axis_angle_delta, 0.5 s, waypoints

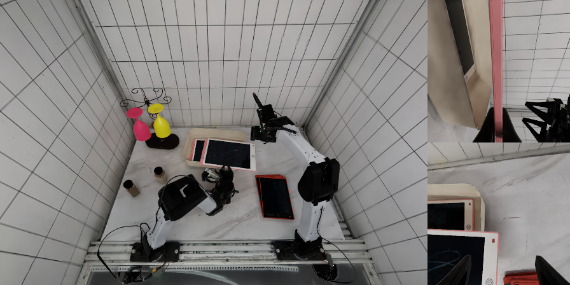R 481 -187 200, 51 -2 -86, -10 -99 -4, 71. L 360 -10 123, 99 -11 -6, 6 -4 100, 5. Camera -119 51 892, 63 0 -77, -1 -100 -1

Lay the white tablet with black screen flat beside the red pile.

right rotation: 0.55 -0.62 -0.56 0.1; gripper: 7.1
left position: -4.6 3.7 5.0; rotation: 0.10 0.13 -0.99 22.8; gripper: 0.0
